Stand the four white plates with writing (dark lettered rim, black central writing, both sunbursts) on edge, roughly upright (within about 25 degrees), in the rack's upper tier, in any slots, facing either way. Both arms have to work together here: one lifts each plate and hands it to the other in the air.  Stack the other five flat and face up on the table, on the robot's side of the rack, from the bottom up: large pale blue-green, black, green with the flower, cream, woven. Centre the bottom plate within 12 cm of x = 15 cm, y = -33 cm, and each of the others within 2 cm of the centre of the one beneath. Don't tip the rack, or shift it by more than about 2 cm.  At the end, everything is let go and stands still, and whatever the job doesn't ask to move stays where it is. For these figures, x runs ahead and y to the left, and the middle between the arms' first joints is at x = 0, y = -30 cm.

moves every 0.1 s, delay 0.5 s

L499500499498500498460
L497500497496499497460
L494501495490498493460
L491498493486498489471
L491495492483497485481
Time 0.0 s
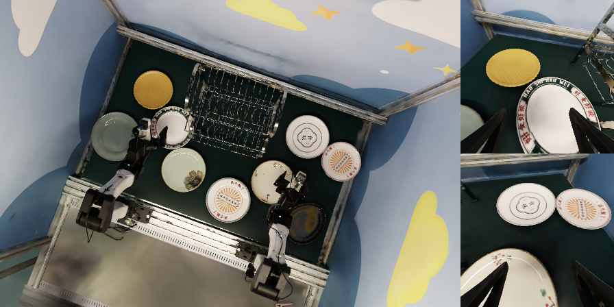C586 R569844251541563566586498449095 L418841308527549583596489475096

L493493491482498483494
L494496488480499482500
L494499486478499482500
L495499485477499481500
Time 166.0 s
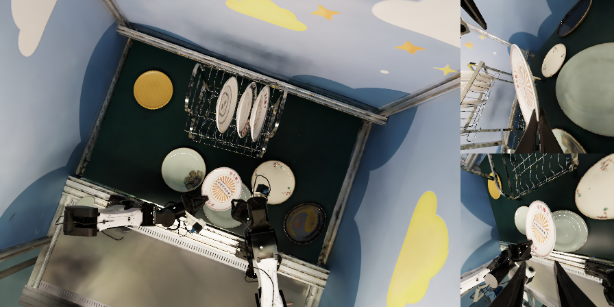C586 R505790227462585536576551460042 L476822230590524536496587451005

R503504495496501498500 L499492502500499496497
R503504495496501498500 L499492502500499496497
R503504495497501499500 L499492502500499496497
R503505495497501499500 L499492502500499496497
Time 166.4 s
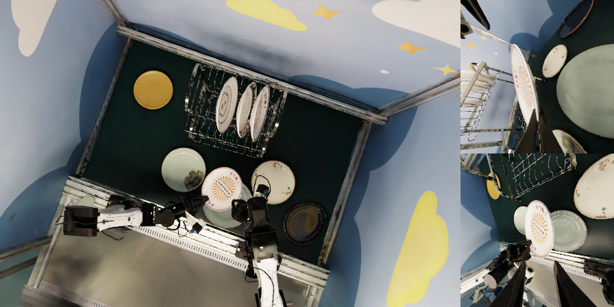C586 R506790227463585536576551460042 L476821229591523536498587451005

R503505495497501499500 L499492502500499496497
R503505495497501499500 L499492502500499496497
R503505495497501498500 L499495502500499497497
R503505495497501498500 L499498502
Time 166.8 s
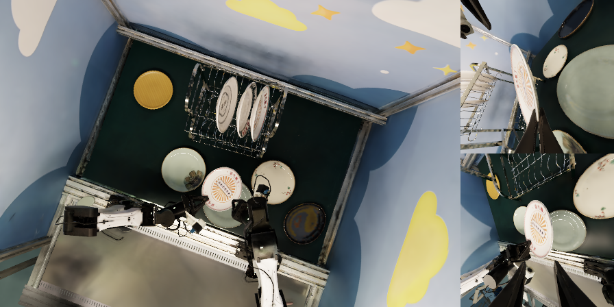C586 R506790227463586536577550460042 L476821229591523536498587451005

R503505495497501499500 L499501502
R503505495497501499500 L499502501
R503505495497501499500 L499503501
R503505495497501499500 L499503501
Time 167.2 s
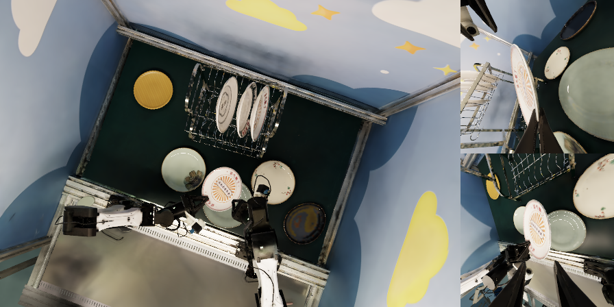C586 R506790227463586536577550460042 L476819230591519536501587451005

R503505495497501498500 L499503501
R503505495497501498500 L499503501
R502505495497501499500 L499503500
R502504495497501499500 L499503500
R502504495497501499500 L499503500
R507509494495501497485 L499503500
R512514493494500495485 L499503500
R522524490491500490492 L497497502499499499497
R529534488488499486500 L496491503497498498497
R527535487487498486500 L495488504497498497497
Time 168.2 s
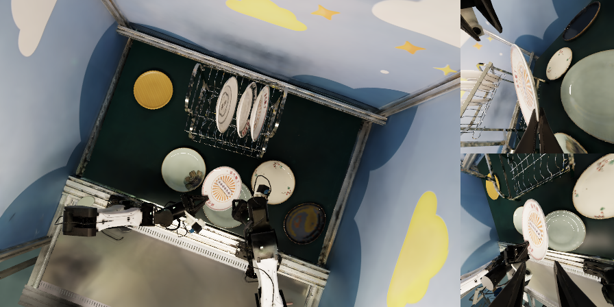C586 R506790227463586536577550459042 L476818230591518536502587451005

R529536487486497485500 L493479507494496495497
R531536486487497485500 L492471510491495493497
R532536485486497484500 L492467511489495493497
R532536484486497484500 L493459512488494491497
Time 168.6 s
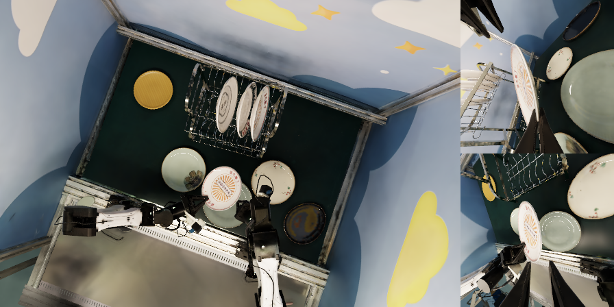C586 R511793226469589534578544457027 L476817230591517537503587451005

R532535484486496484500 L494455511488495490497
R534536484486496484500 L493456511487495490497
R525527487489497488500 L495472508490496494497
R524526488489497488500 L495473508490496495497
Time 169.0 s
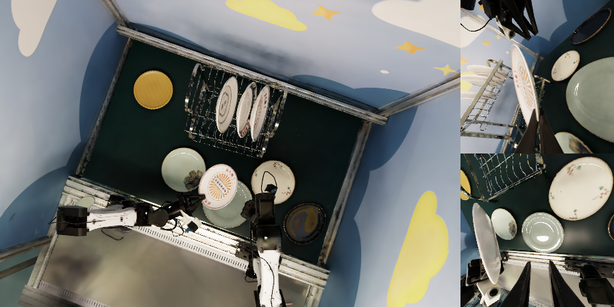C586 R519803224480595524583529453027 L473810233591512540513583446005

R526527489489497487500 L495471508489496495497
R531532487487497485500 L493462510488496493497
R525525488489497488500 L494466508491497493497
R525524488490497488500 L493465508490496492497
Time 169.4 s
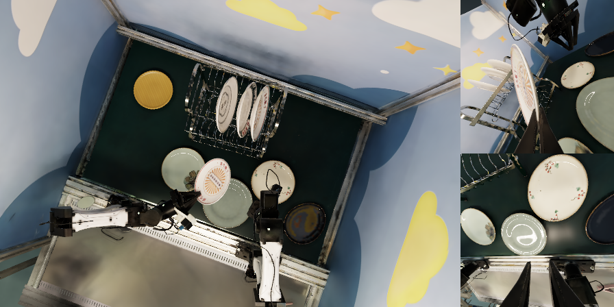C586 R528812221493599514587513452027 L470795236590503544527574439005

R527525488489497487500 L493467508489496492497
R532531485487498485500 L492462510488496492497
R525524488489498488500 L493469508491497493497
R526524488489497487500 L492465509491496492497
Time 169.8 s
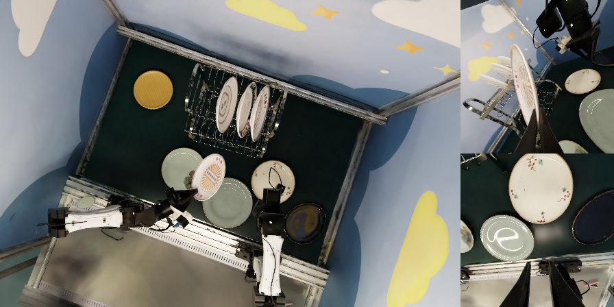C586 R535819220503600506588500453027 L468785239588500548536566434005

R528525487489497486500 L493465509490496492497
R532530484486498485500 L493460512488496492497
R534532484486498485500 L496457517487495490497
R534531486487497484500 L500460521486495490497
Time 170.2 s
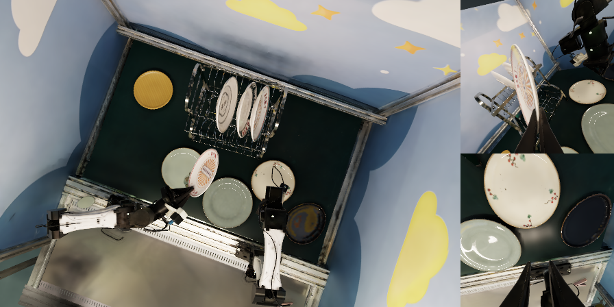C586 R542826218513599499588488455027 L466775242585496552545556431005

R532529486488497485500 L504469521487495492497
R528526487490497488500 L508475524486496493497
R524524488492498490500 L509476526486496493497
R520523488493498492500 L510475527487497492497
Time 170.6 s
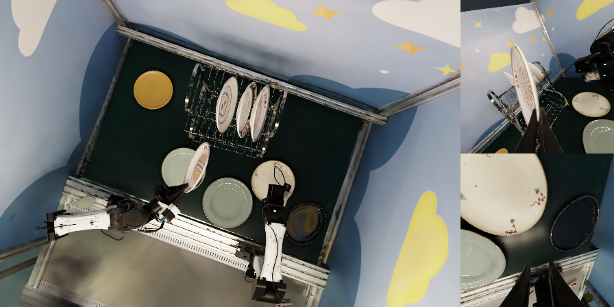C586 R550834216525597491587474457027 L462761246581491558555543429005

R515519489493498494500 L511476528488498492497
R511515489494498496500 L512477529488499492497
R508511490495498497500 L512480529489500493497
R505508489495498498500 L515488532489502496497
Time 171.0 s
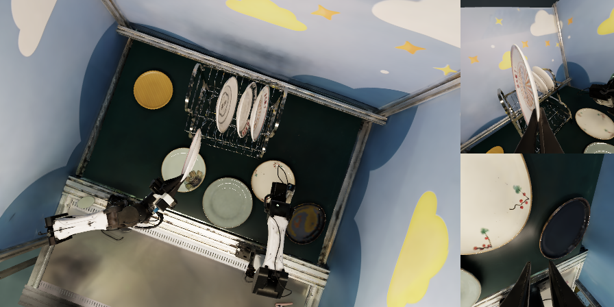C586 R558842214535593485584462460027 L463750255574489566566527430005

R503506488494499498500 L517494534490503499497
R502504488494499498500 L519499535490504501497
R502504487493500498500 L521505535490506503497
R502504486493500499500 L522509535490507503497
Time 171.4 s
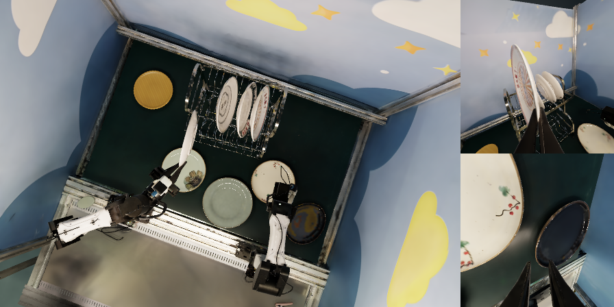C586 R561847214538591485583459461027 L464741267567488573574512434005

R501504486493500499500 L520509530491507503497
R501504486493500499500 L519514526490507504497
R501504486493499499500 L517516522490507504497
R501504486493499499500 L515514517491506503497
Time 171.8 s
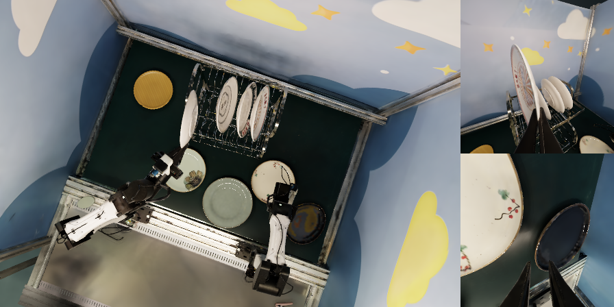C586 R562847214538591486583459461027 L466739280564492576577504436005

R501504486493499499500 L513513515492505502497
R500504486493500499500 L512512512493504502497
R500504486493500499500 L510509510494504502497
R500504486493500499500 L508507509495503501497
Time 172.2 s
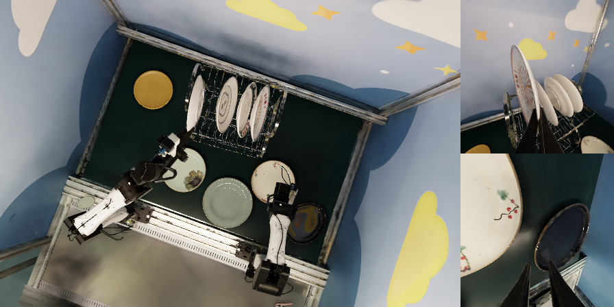C586 R562847214538591486583459461027 L470743292566501575575500434005

R500504486493500499500 L507504507496503501497
R500504486493500499500 L507502506497503501497
R500504486493500499500 L507501506497503501497
R500504486493500499500 L507502506497503501497
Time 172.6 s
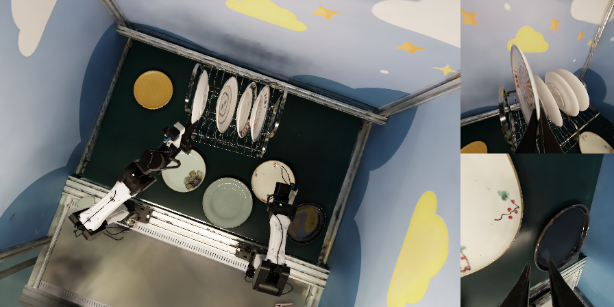C586 R562847214539591486583459462027 L472748297566508574575497434005

R500504486493500499500 L507503506497503501497
R500503487493500499500 L506503505497503501497
R500501489495500499500 L506502503498503501497
R500500493497500500500 L505499501
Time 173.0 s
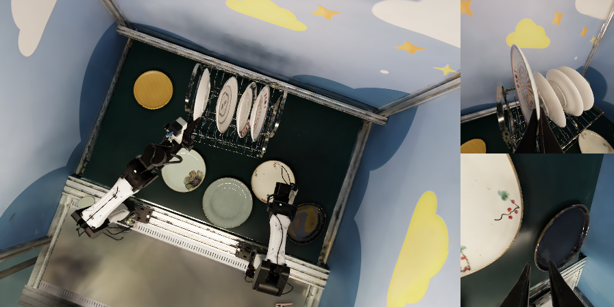C586 R562847214539591486583459462027 L473750299567511574574495433005

R500500495 L505497500
R500499497 L505497500
R500499497 L505497501
R500499497 L504497501
